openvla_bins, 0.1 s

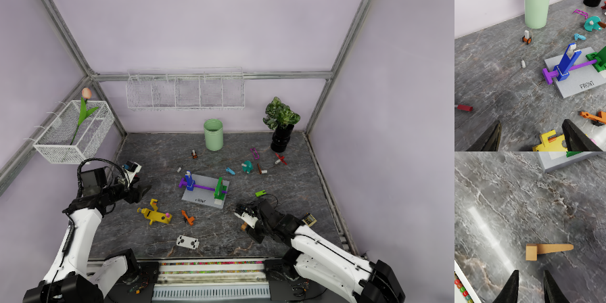R 90 312 799, -41 34 85, 56 -64 52, 29. L -344 131 786, 42 -14 90, 85 42 -33, 63. Camera 878, 0 -63 -77

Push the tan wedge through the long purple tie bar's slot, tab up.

125 128 131 129 127 131 77 128 128 128 128 128 128 180
